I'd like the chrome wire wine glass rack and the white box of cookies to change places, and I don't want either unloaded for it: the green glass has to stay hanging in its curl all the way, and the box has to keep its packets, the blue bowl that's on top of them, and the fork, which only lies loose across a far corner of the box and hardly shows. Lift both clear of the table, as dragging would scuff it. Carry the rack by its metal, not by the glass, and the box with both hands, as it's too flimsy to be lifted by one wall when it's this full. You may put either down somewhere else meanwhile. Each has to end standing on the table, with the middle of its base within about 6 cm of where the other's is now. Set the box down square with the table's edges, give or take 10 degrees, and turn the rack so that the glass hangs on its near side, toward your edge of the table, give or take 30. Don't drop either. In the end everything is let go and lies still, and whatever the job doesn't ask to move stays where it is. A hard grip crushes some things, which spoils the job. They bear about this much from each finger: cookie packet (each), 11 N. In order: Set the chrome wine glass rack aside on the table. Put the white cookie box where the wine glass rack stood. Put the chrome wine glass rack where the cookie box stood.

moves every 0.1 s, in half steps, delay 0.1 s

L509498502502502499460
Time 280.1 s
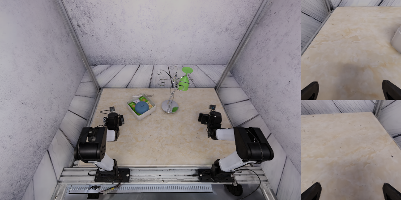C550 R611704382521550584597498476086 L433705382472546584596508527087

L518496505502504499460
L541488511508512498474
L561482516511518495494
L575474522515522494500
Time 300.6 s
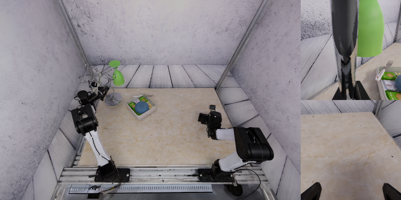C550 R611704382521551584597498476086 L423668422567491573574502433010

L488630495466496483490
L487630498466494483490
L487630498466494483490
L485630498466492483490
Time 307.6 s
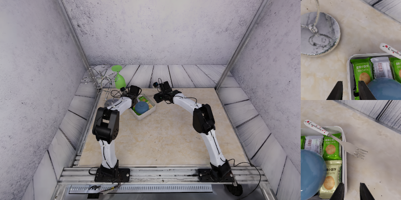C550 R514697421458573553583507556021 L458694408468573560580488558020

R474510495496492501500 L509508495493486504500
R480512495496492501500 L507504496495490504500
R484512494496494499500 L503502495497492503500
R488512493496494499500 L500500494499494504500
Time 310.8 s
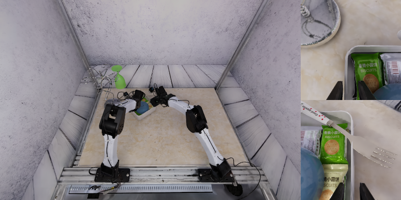C550 R507712422456576548580508560021 L459709409462575555577492564020

R493494506 L488514495
R495496506 L488514493
R495496506 L490512495
R497498503 L495508497
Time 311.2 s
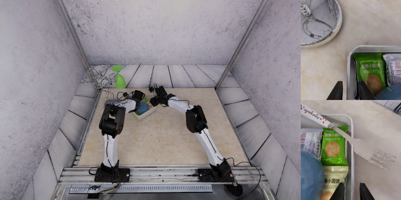C550 R506712423455575549580508560021 L458710408462575554576493564020

hold
hold
hold
hold
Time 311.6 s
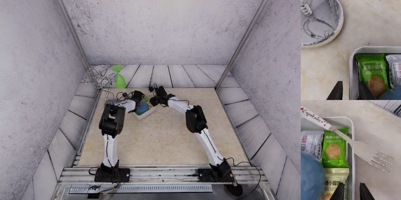C550 R506711423455574550580509560021 L458710409462575554576493564020

hold
hold
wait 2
R502502499499500498480 L502500499500500500480
R502502499499500498480 L502500499500500500479
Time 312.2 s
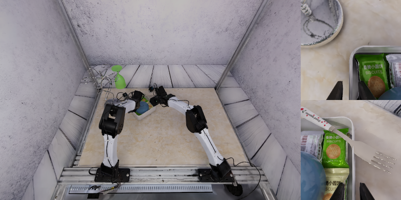C550 R506711423455574550580509559014 L458710408462575554577493564014

R502502499499500498493 L501500498500500500493
hold
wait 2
R499494498 L500492500
R499484498 L500482500
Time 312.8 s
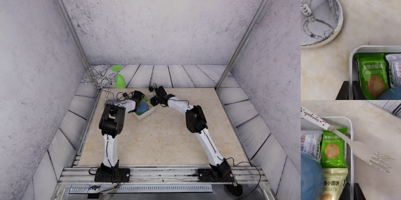C550 R506711423456574551580507559004 L458710408462575554577493564004

R501466498 L499464498
R501446498 L500444500
R502428499 L500426500
R501412502 L501408502
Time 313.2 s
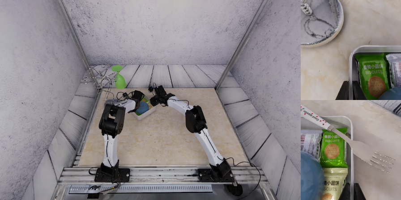C550 R506711422457576549580506560004 L458710408462576552577495564004

R497408503504500507497 L500402508508500498497
R496404509509500510497 L500396515512500499497
R494410514512500513497 L499402519516498499497
R492414517514500513497 L498408521519498501497
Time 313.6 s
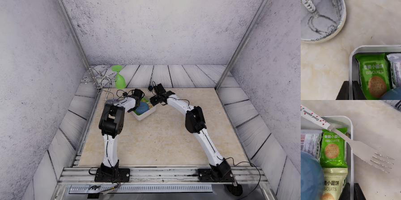C550 R507708420460580545580507559004 L458708405462580547577499564004

R491420519517498514497 L496412522521498500497
R490420522517498514497 L496414524523498500497
R490420522517498514497 L496414524523498500497
R490420522517498514497 L496414524523498500497
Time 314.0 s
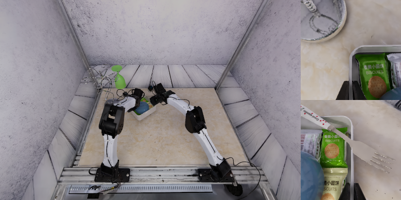C550 R507708420460581544580507559004 L458707405462580546577500563004

R490424522517500514497 L496418524523498500497
R495438518514500513497 L500432523520498498497
R500454515510502507497 L506452521515500496497
R505468509507502504497 L511468518512502492497
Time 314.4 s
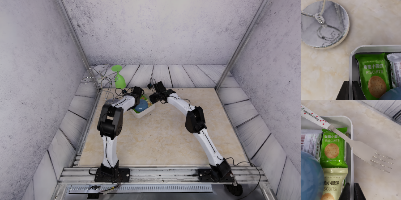C550 R505701422456576547579508561004 L456700406459576550577499564004

R506482507 L513484515508502491497
R506492505 L512496511505500490497
R505500503 L512502511504500493497
R504502501 L509504510504500493497
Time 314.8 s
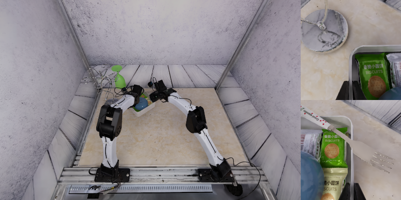C550 R505698423455575549579508561004 L456696407459575552577498564004

R504502501 L509504508504500493497
L506506507503500495497
L505504503
R497504497 L502506501
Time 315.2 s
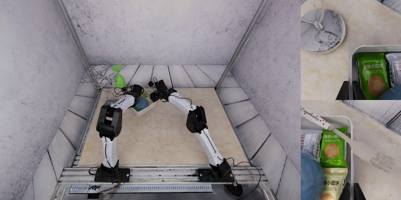C550 R506698423456574550580507560004 L457696408461575553577495563004

R497504497 L502506501
R497504497 L500506500
R497504497 L500506500
R497504497 L500504500
R497504497 L500504500
R497504497 L500506500
R497504497 L500504500
R501506496496502501497 L504506501
R504506493 L509508502
R516508491496506501497 L521508507501504498497
R528508490496510501497 L530508510501506498496
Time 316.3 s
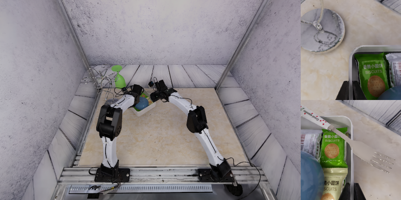C550 R506698423456574550580507560004 L458696408462575553577495563004

R554506486496518499497 L550508521501514498496
R573506487496522499497 L569506530502520499496
R588506489498528501497 L583504541502524501496
R594502494499530502497 L589498547505528503496
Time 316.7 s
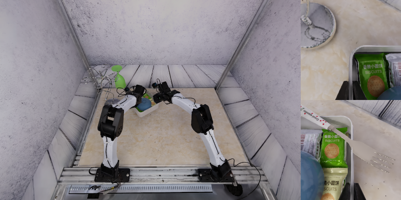C550 R515699420460575552584507553004 L465697409467577555581493558004

R588500493499530502497 L584494546505526503496
R583500491499530502497 L582492545505528503496
R583504491499532504497 L586492546505528503496
R583508486497532503497 L586496544505528503496
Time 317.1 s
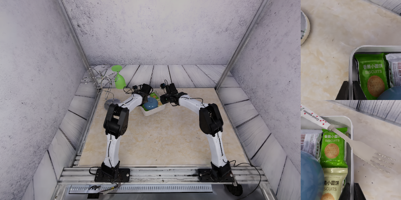C550 R530698418469575558591506541004 L479697414476576560589492545004

R583510486497532503497 L587498542502528501496
R581512485497532503497 L589498541502528501496
R579512486497530503497 L588496539503528503496
R579512484496530501497 L590498537502526501496
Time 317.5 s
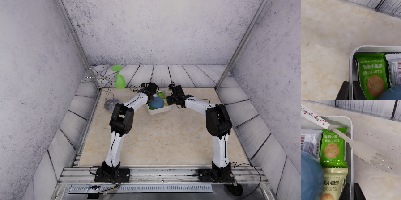C550 R544698415478574563596506526004 L493697419485576564595492531004

R576512482496530501497 L589496535502526501496
R576514482494530502497 L589498533502526501496
R574514481494530502497 L589498533502526501496
R574516481494530502497 L590498530502526501496
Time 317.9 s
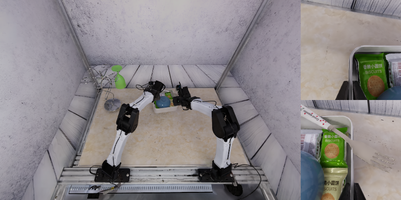C550 R557698413487574566599506512004 L507696424495575566598492517004

R559518481494526502497 L576500524502522501496
R545544483494520502497 L559526518500518500496
R533568484492516502497 L546550514501514502496
R519588488492512502497 L532568510501510502496
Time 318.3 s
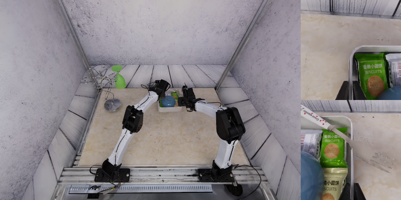C550 R567699411495573568600506501004 L519697428502575566599492506004

R512592492494508502497 L524576510500506500496
R502580499496506501497 L515564510
R495572504 L508554512
R497566497491502498497 L501556504499502502496
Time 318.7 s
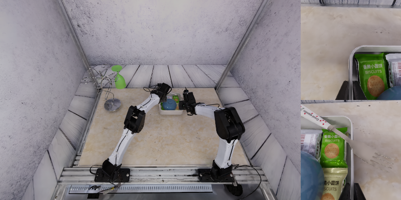C550 R569707409496574567600507498004 L522705427504576565600492503005

R497562490487500498497 L497556497495502504496
R498562486485500498497 L493560492492502507496
R497560484485500498497 L488556489490502509496
R499558482483500499497 L488556487489502512496
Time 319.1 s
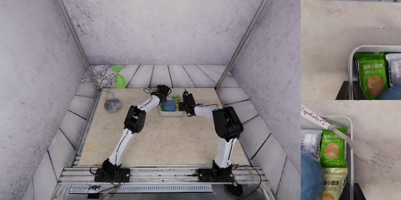C550 R569710408497575567600506497004 L522709427505576565600491503005

R498560480483500499497 L485558485487502514496
R498562480482498497497 L483560484485502515496
R500564477480498497497 L480566483485502515496
R499566475480498497497 L480568481484502517496
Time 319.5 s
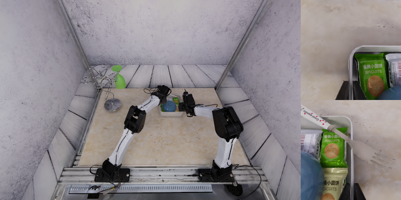C550 R570711408497575566600506497004 L523710426505577564600491502005

R499564475480498497497 L477566479484502517496
R499564475480498495497 L478566481484502517496
R499562475480498495497 L478566481484502517496
R499562475480498497497 L478566481484502517496
R499562475480498495497 L478566481484502517496
R499562475480498495497 L478566481484502517496
R499562475480498495497 L478564481484502517496
R502560477480498495497 L479564479484502515496
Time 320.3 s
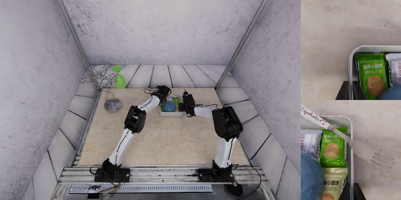C550 R570711408497575566600507497004 L523710426505577564600492502005

R502558477480498495497 L479562479484502515496
R501558475480498495497 L479562479485500515496
R501558475480498495497 L479560479485500515496
R501558475480498495497 L479560477485500513496
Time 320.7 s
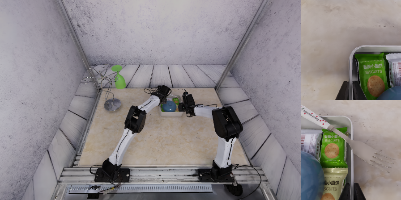C550 R570711408497575566600507496004 L523710427505577564600492502004

R503558474480498495497 L481560476485502513496
R504520491489498499497 L486530481492500507496
R506482507500500500497 L490498486499500498496
R504482505500500500517 L490500486499500498516
R503484503500500500517 L488502487498500501516
R503484503499498498514 L488500487496500501513
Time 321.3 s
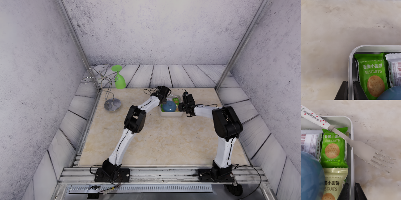C550 R569711408496575566600509496013 L523712426506576564600491502013

R509486504500500494500 L490484495
R511486503502500491500 L493478496
R514484504501500489500 L491478496
R513478502501500489500 L493466496
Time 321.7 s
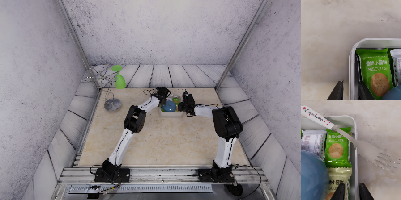C550 R568711408493576565599512497020 L522714425506578563600490502019

R513470502502500491500 L493452496
R511448495502500491500 L494418495
R511426488502500493500 L496388493
R508400485505500494500 L487350489514494504500
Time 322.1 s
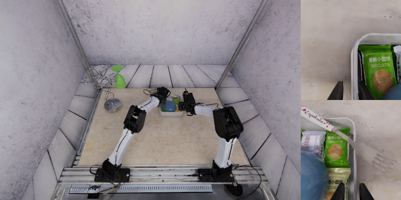C550 R569709408494577564600510497020 L521713424505579561600492502019

R505388480505500496500 L477326484521490507500
R505424482 L478362481517490508500
R503446482 L458388483524482512500
R501462483498500494500 L441418482530476516500
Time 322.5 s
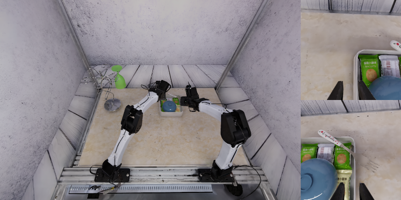C550 R569692408494573568599511497020 L518693424502574567600492506019

R500468485498500492500 L420444482533470522500
R499464490500500494500 L413444496539468518500
R498466492 L430440510539472514500
R498474494 L429446512539474512500
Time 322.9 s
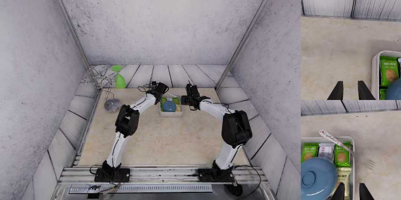C550 R570689406495575566599510497020 L506690420486567573599502516019

R498482492 L417454514539472512500
R498486494 L401462510537470512500
R496484495 L427458513532478510500
R497484497 L431456514532480510519
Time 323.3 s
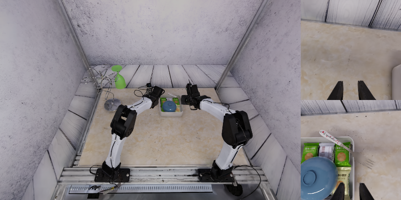C550 R570689406495575566600509497020 L494691420473557578596506529019

R497484497 L430458510532480511519
R498484499 L415468502531476514510
R500488500 L426466505526480511500
R500494500 L425468507527478513500
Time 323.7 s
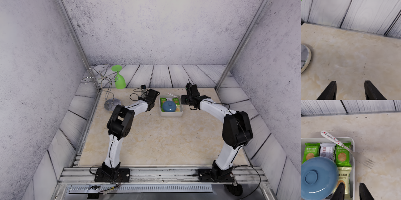C550 R569687406496575566600508497020 L482692420463547580592507538038

L424466505529478513500
L413472500529476514500
L430470502524480512500
L428468502525478514500
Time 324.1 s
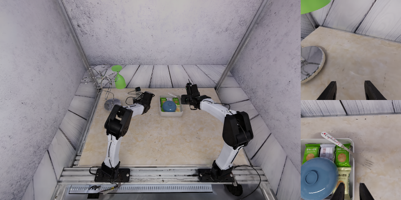C550 R569686406496574567600507497020 L470694419452539579587509548038

L426466505527478513500
L415480500525476516500
L427484498520478513500
L427488500520478513500
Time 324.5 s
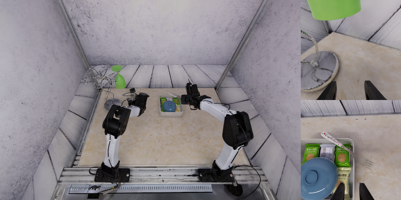C550 R569686406496574567600507497020 L457693419443528577581507558038

L434498502518478513500
L434512500515478515500
L443518498508482514500
L453516497508484512500
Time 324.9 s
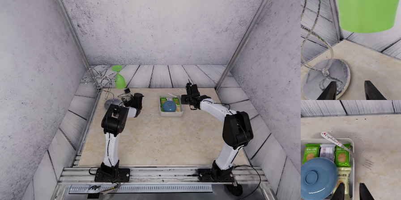C550 R569686406496574567600507497020 L446692420434519573575504566038

L462510497508486512500
L466510499507488510500
L470514496503488510500
L474514495500490508500
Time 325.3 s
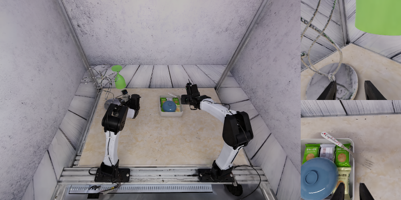C550 R569686406496574567600507497020 L440692420429513570570503571038

L480514495500492508500
L482516495498492507500
L482520495498492507500
L479520493496492507500
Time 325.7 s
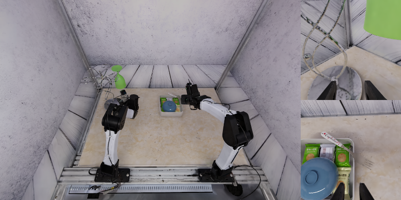C550 R569686406496574567600507497020 L437692420427510568568501573038

L484518494496494507500
L488518495495496506500
L494518495493496506500
L497518497493498506500
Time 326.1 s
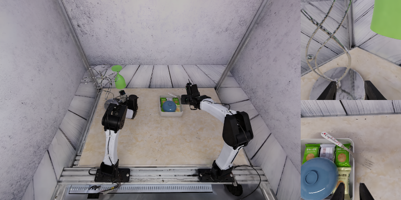C550 R569686406496574567600507497020 L435692420426508566567501575038

L499520496493498506500
L499518496493498504500
L499516496493498504500
L499510496
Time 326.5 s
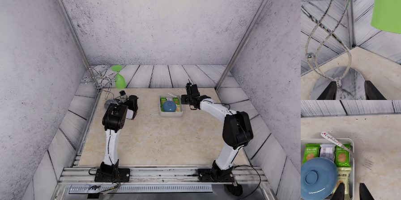C550 R569686406496574567600507497020 L435694419425508566566503575038

L499506498
L499504498
L502502499
hold
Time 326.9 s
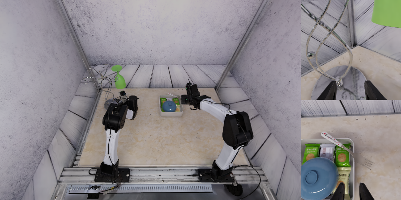C550 R569686406496574567600507497020 L435695419425508565566505575038

hold
L495502506
L489502512
L472500527
L458498541502502499500
L452492551
L459488551504508499500
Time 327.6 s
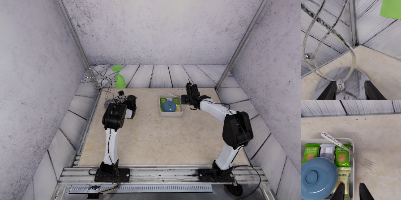C550 R569686406496574567600507497020 L430696421423509564564506576038

L472488546504510499500
L484488540504510499500
L490488536504508499500
L490488532504508499500
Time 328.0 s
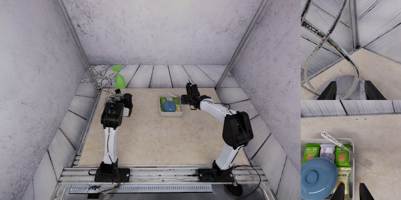C550 R569686406496574567600507497020 L424697426424509564565506576038

L489488528503506497500
L487488527503506497500
L489490526
L491490526
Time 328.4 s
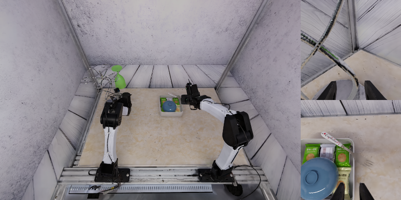C550 R569686406496574567600508497020 L422696429425509565566506575038

L490492524
L495492520
L497490518
L500490515
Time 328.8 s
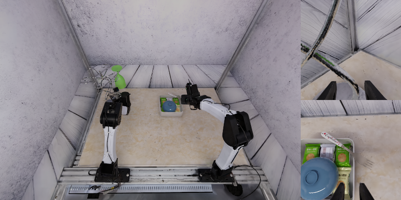C550 R569686406496574567600508497020 L420696430425509566566506575038

L502488514
L502488514
L502488514
L501490512
L500496506
